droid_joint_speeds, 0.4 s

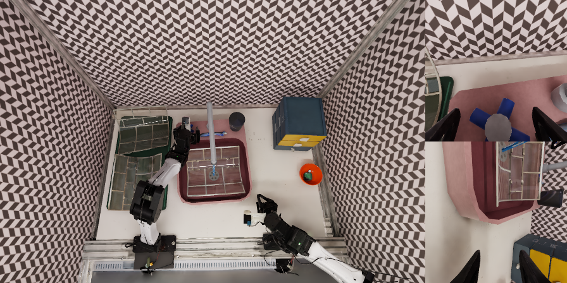R joints 54 26 20 -35 25 -58, 178 -180 127, 74 31 -60, 62 3 78, 42. L joints -21 117 75 11 -13 -7, 545 148 113, 86 -7 -51, -9 -100 0, 82. Camera 89 27 1150, 35 0 -94, -1 -100 0

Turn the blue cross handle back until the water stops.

[0.00, 0.00, 0.00, 0.00, 0.00, 0.00, 0.55, 0.00, 0.01, 0.01, 0.00, 0.00, 0.00, 0.13]
